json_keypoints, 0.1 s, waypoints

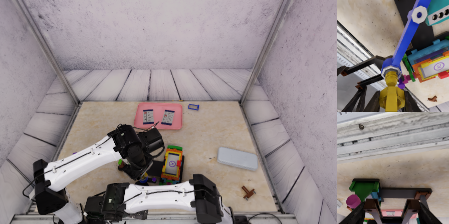R 48 61 147, 27 -7 -96, 19 98 -2, 68. L 147 37 215, 0 -6 -100, 80 -60 3, 30. Camera -133 -67 892, 66 0 -75, 0 -100 0
{"right": {"points": [16.2, 69.3, 262.2, 39.8, 17.4, 147.8, 56.4, 103.6, 145.8]}, "left": {"points": [147.2, 43.7, 335.2, 166.6, 21.9, 216.2, 126.9, 51.4, 214.6]}}

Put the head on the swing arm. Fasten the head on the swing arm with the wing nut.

{"right": {"points": [17.5, 68.8, 262.1, 43.6, 37.4, 146.8, 52.5, 83.8, 145.9]}, "left": {"points": [147.9, 42.0, 332.5, 157.7, 34.1, 212.7, 141.6, 46.0, 212.3]}}
